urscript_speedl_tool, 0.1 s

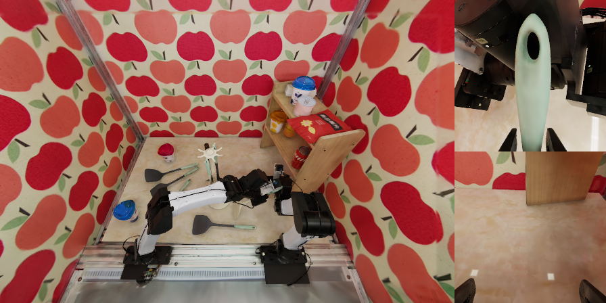R 257 805 510, -3 32 95, 100 2 3, 91. L 178 717 344, 66 71 25, 21 14 -97, 27. Camera 903, 0 77 64, 100 0 0

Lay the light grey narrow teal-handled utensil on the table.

speedl(in_tool([0.000, 0.000, 0.000, 0.00, 0.00, 0.00]), a=5) # right
rq_move(0) # right
speedl(in_tool([0.004, 0.001, -0.003, 0.00, 0.00, 0.00]), a=5) # left
rq_move(177) # left
